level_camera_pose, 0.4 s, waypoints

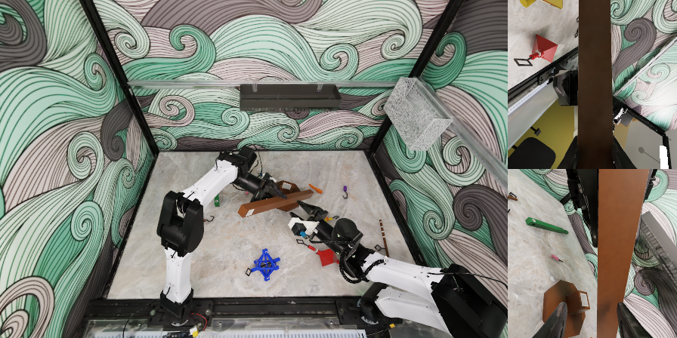R 151 687 413, -65 7 76, 39 -82 42, 48. L 93 638 416, 88 28 -39, 43 -83 37, 28. Camera 876, 0 76 65, 100 -1 0
R538672353435507576539418542048 L523659354588528461543417537028

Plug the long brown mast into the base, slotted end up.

R534667357435502576542418538047 L523660354588528461543418537000
